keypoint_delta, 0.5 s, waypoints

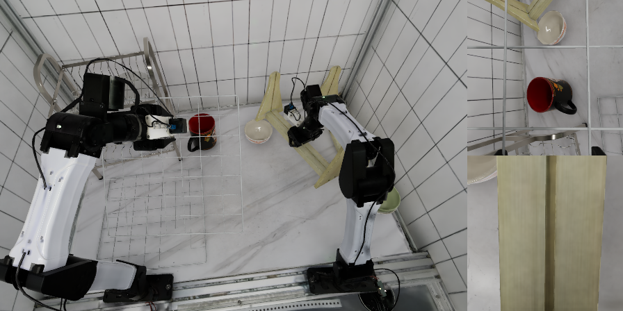R 213 767 564, -16 97 20, 87 5 49, 47. L -176 494 413, 49 67 56, 2 63 -77, 52. Camera 864, -2 83 55, 100 3 0

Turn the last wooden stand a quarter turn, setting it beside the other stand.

R566532538569497565496490505 L500500500499474531501525469
